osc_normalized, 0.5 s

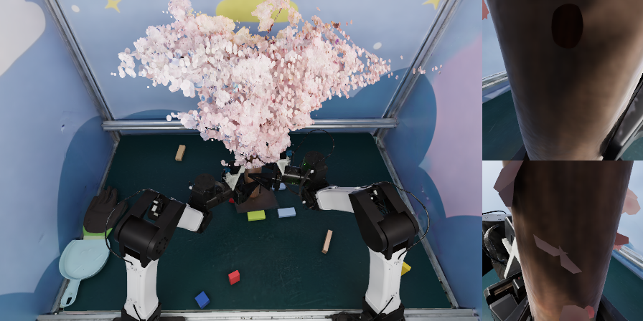R 409 5 198, 22 98 2, 98 -22 1, 52. L 410 8 146, 54 -84 -4, -84 -54 1, 51. Camera -112 56 876, 63 -1 -77, -1 -100 0

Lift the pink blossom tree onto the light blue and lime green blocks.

[-0.013, -0.220, -0.126, 0.005, 0.006, -0.063, 0.77, -0.014, -0.216, -0.142, 0.006, -0.008, -0.060, 0.80]
